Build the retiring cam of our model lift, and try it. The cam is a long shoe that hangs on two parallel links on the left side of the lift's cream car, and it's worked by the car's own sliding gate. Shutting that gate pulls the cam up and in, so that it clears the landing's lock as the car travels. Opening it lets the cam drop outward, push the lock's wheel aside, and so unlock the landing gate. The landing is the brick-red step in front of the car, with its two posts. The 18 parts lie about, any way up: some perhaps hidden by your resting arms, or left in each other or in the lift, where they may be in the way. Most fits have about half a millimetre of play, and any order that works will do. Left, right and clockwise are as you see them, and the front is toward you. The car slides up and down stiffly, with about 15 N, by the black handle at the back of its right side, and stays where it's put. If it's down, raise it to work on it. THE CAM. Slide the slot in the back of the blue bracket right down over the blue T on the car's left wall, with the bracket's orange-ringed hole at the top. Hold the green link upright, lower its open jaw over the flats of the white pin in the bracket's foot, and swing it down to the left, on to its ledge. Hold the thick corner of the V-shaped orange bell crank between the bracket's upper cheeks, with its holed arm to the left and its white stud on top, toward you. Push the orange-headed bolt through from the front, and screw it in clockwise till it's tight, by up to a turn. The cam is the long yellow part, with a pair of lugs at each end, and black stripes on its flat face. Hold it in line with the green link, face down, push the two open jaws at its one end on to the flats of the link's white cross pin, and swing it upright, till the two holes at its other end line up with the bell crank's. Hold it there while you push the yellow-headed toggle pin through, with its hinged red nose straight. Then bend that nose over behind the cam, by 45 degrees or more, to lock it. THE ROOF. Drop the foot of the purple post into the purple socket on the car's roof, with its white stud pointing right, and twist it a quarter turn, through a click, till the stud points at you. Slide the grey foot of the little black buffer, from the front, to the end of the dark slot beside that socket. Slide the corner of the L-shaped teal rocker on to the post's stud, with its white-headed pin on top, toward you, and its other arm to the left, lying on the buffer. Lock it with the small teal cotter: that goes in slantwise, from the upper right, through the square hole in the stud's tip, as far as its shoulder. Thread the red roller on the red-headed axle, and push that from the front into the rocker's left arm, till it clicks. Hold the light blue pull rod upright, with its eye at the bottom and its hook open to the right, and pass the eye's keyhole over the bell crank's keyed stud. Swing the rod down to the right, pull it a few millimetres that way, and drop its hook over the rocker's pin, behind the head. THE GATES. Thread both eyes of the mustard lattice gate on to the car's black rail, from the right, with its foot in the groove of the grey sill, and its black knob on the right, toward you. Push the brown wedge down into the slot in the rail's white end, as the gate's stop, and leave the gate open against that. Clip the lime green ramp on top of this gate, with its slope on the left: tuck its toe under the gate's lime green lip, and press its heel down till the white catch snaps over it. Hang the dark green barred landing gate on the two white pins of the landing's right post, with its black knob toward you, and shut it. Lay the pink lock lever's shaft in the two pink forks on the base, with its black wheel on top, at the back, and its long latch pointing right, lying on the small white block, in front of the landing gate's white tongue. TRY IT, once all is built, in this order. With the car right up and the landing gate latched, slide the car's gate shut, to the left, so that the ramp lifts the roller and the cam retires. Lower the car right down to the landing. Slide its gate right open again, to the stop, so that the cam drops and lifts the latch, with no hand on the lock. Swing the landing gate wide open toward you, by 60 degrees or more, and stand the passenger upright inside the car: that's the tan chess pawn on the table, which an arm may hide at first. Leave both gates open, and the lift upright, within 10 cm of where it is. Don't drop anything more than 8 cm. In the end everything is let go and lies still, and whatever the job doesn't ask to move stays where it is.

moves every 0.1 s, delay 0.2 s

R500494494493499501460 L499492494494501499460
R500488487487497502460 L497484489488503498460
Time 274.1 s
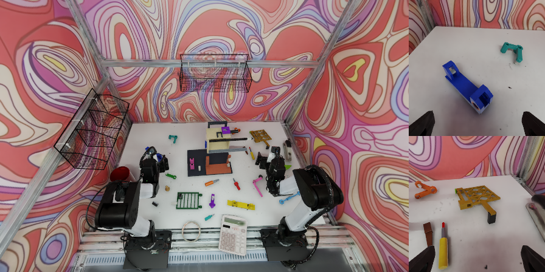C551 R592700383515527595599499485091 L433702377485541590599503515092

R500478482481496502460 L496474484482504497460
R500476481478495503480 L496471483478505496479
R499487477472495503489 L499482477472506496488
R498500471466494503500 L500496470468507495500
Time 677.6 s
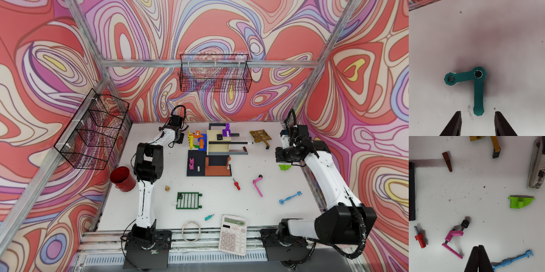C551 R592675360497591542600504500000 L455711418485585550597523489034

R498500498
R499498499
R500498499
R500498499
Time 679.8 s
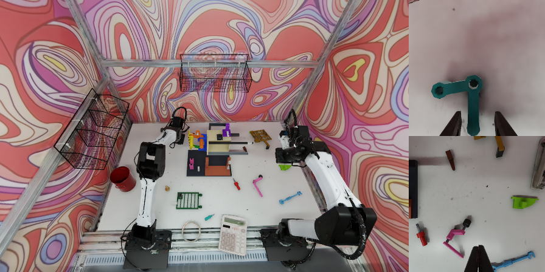C551 R592675360495591542600505502000 L455717421485586549597523489034

L496507505
L496505504
L496503502
L497500502
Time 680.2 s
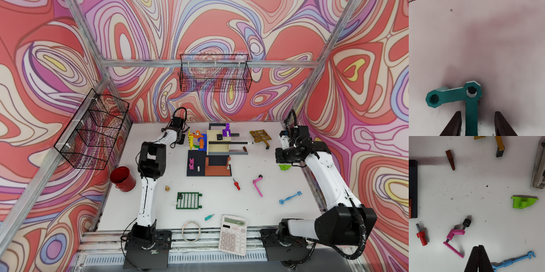C551 R592675360495591542600505502000 L455719423485586549597523489034

L497499502
L497499501
L498500501
L498500501
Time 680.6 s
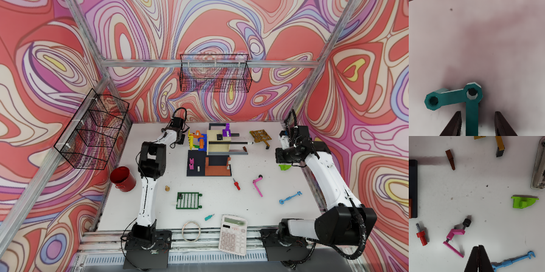C551 R592676360495591542600505502000 L455719423485585550597523489034

hold
hold
hold
hold
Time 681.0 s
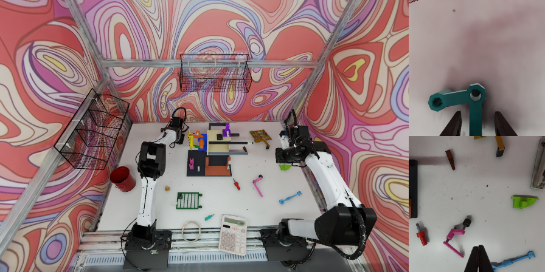C551 R592676360495591542600505502000 L454719423485585550597524489034

L501501499499500500466
L500500499500500500466
L500500499499500500486
L500501498499500500489
L500501498499500500489
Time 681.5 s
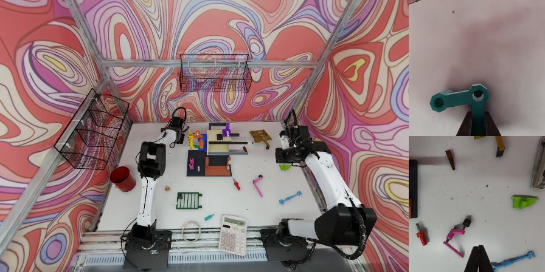C551 R592676360495591542600505502000 L454719424485585550597523489011

L500501498499500500489
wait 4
R489501500502496500536 L500489499
R477502499504492501536 L500478499
R464503498508487502523 L499471491498497497490
R456501500511483504500 L498466484498495495490
R463499503511486504500 L498469482498494494490
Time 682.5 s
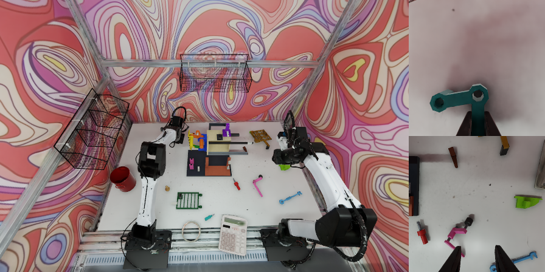C551 R587677358492590542600505508035 L454717423485587548597523488011

R463497506511486505500 L497461474498491491490
R461498506512485505500 L497458467497488489490
R461498505511485505500 L496462463496488489490
R459497504512484505500 L496464460495486488490
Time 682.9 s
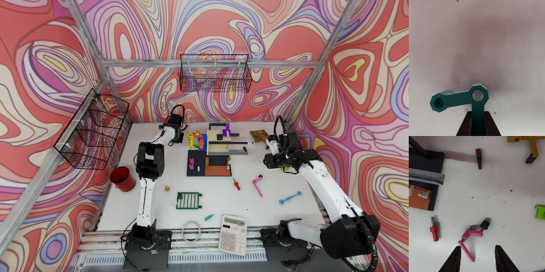C551 R577679357485587547598506520035 L454713418487590543598518491011

R458496506513483505500 L496468457494485488490
R460496505512484505500 L497472459494485489490
R458496505512484505500 L497470458494484488490
R456495505514483506500 L497468457494483487490
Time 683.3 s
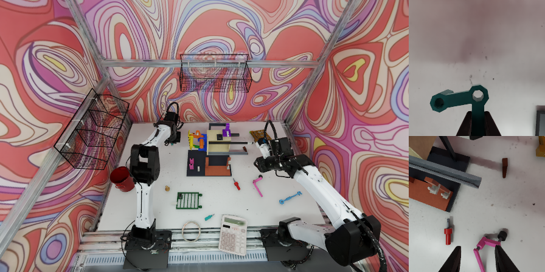C551 R564681355473582550592508538035 L452704406493593535600506504011

R459494504513484505500 L497471460495485489490
R457494503513483506500 L496469459495484488490
R454492504514482506500 L497468458495482488490
R459494504513484506500 L497473463495484489490
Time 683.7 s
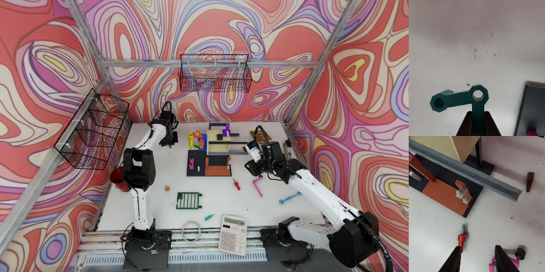C551 R553682355463577552586507551035 L451696396497595530598497518011

R457495503513483506500 L497472464495483489490
R454497504513482506500 L497472463495482488490
R459499504511484505500 L498477466496485490490
R456500503511483505500 L499475466496484489490
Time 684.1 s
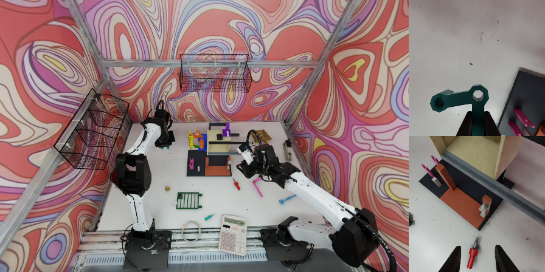C551 R542682354451570552576504565035 L450689388503597526594488533011

R454499502513482505500 L499475466496482488490
R458498501512484505500 L499479471496484489490
R456498500512483506500 L499481471495484489490
R454497501513482506500 L501482471494483488490
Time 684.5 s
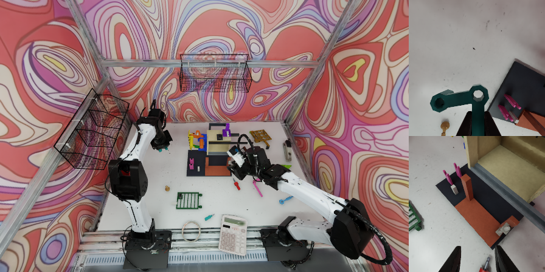C551 R530684353442565549565501576035 L449682381509597524586480547011

R458497501512484506500 L502485474495485489490
R456498499512482506500 L503486474494485488490
R453497499513481506500 L504488474493484487490
R458497499512483506500 L504492477493486489490
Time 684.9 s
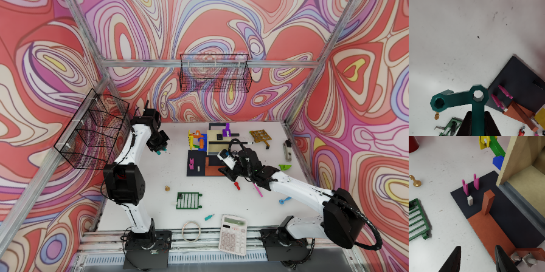C551 R519685353433559545554496584035 L449679376516596522576474559011

R455496498512482506500 L506497477491486488490
R451490499514481508500 L510501477490486486490
R456488500513483508500 L509502480491488488490
R457490503512486507500 L513507480489489486490
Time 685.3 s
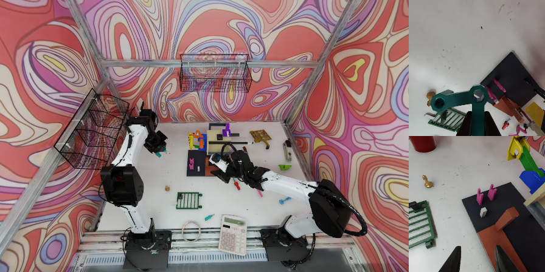C551 R509689351426555538540492591035 L450679373524596517565471570011

R460492507510490507500 L518511481488489484490
R459495510508492506500 L526518481485489481490
R460500511506494505500 L532523483483489480490
R471497508505496505500 L541522488485490479490
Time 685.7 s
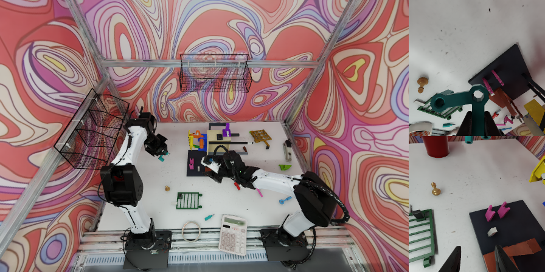C551 R498691352421551533531487594035 L453682369535593510554471579011

R480493506505497505500 L547520491486491478490
R488491504505498504500 L542513492490493481490
R489491504504498504500 L542504495493495482490
R490492503504498503500 L539498496495495483490
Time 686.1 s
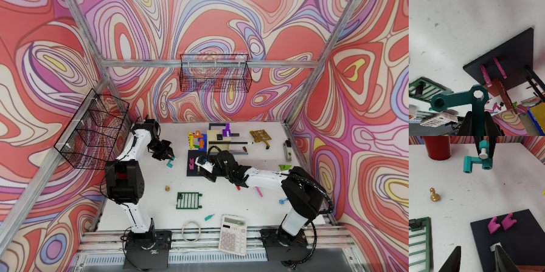C551 R494692354419549533530486594035 L464689366551586502542473586011

R490492503503498503500 L538497495496496485490
R491494502503498503500 L534497494495497486490
R494497501502498502500 L525497494496497489490
R497500499 L520494494497498490490
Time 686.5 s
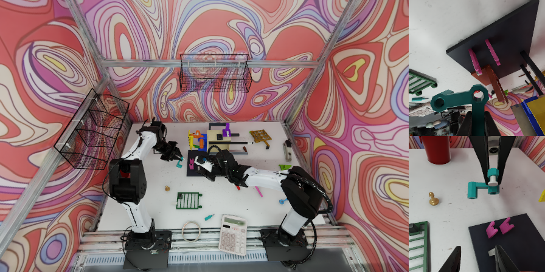C551 R492690355418547533530485594035 L474689366562579501537470588011

R499500498 L518496493496498492490
L518495492497499492490
L517495491497499493490
L515495490497499493490
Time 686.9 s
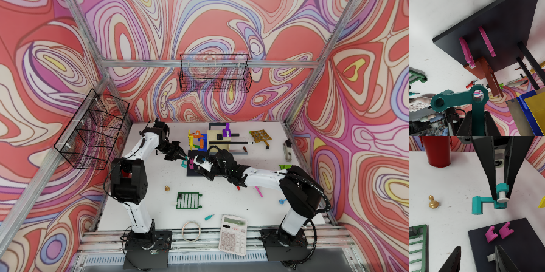C551 R491690355417546533529484594035 L479688367567575502533468589011

L514493491497499494490
L515492491497500493490
L512492491498500494490
L509493491498500495490
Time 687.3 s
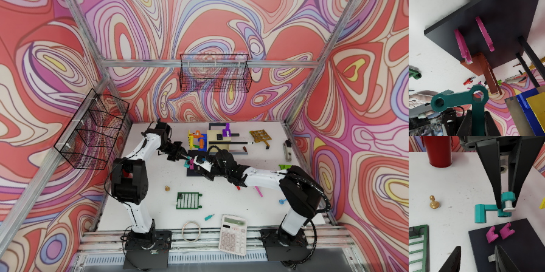C551 R491690354417546532528484595035 L482688367569572502532467589011

L506494491498500497490
L506495491498500497490
L505495491498500497490
L505495491498500497490
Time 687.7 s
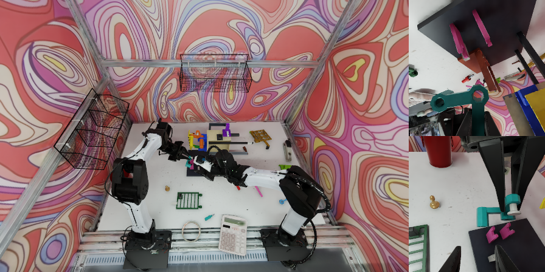C551 R491690354417546532528484595035 L483688367570571502531467589011

L505495492
L503494494
L502494497
L500497499
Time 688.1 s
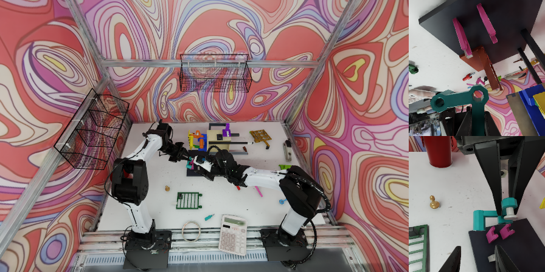C551 R491690354417546532528484595035 L484688365572570500531468590011

hold
hold
hold
hold
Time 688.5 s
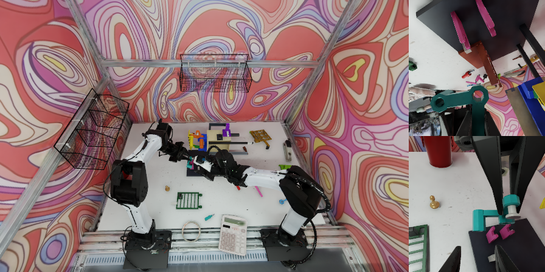C551 R491690354417546532528484595035 L484686365572569501530467589011

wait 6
R495502502500501498500
R490504504501501497500
R486506507501501497500
R485508510
R488513510500502497500
R493511508
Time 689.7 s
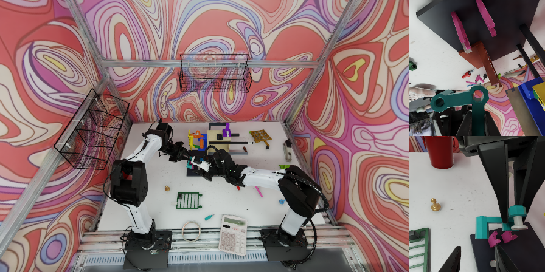C551 R487690354417546532527483595035 L484686365572569501530467589011

R493508508
R493506508
R491507509
R490509508
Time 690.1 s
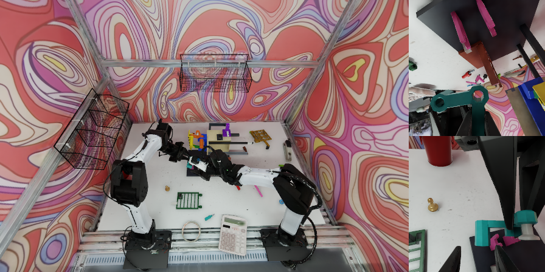C551 R486692355418548532527483595035 L484686365572569501530467589011

R491508508
R493506507
R496503507
R497502506
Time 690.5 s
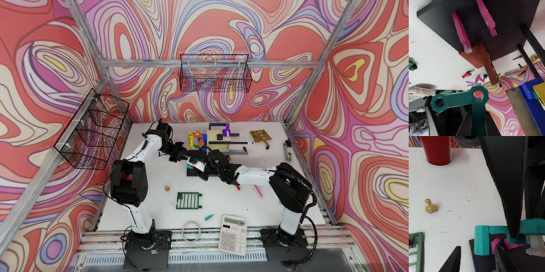C551 R484694356419549532527483595035 L484686365572569501530467589011

R497502506
R497502506
R497501505
R498500504
R498498502
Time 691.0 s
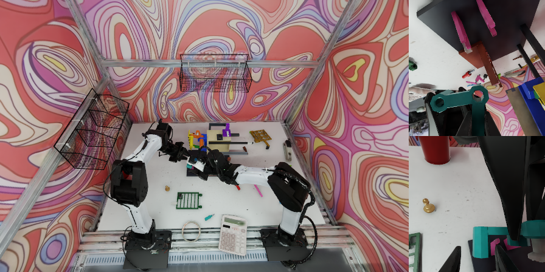C551 R483695357419549533528483595035 L484686365572569501530467589011

R499498501
hold
hold
hold
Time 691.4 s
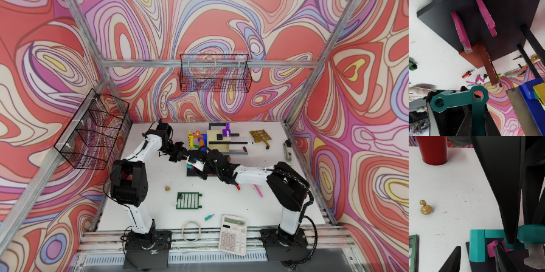C551 R483694358419548534528482594035 L484686365572569501530467590011

hold
hold
R500501500500500500464
R500501500500499500464
R500501500500500500483
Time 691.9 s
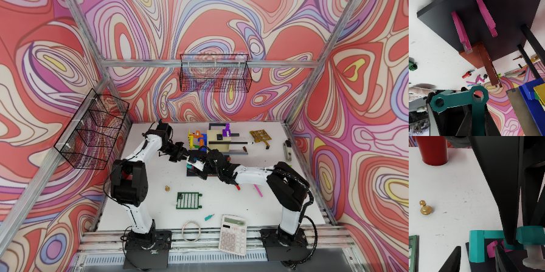C551 R483694358419548534528482594018 L484687365572569501530467590011

R500501500500500500483
R500501500500500500483
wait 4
L500500499500500500514
L500500500500500500512
L500500500500500500510
L500499500
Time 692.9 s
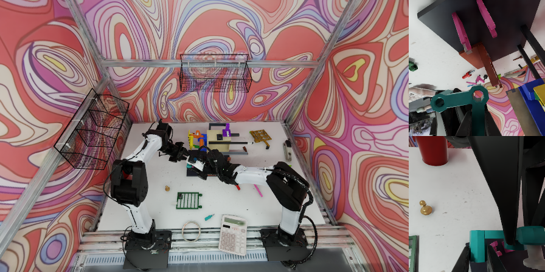C551 R483695358419548534528482594018 L484687365572569501530468590017

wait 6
L495494500
L489489500
L484482500
L479475503
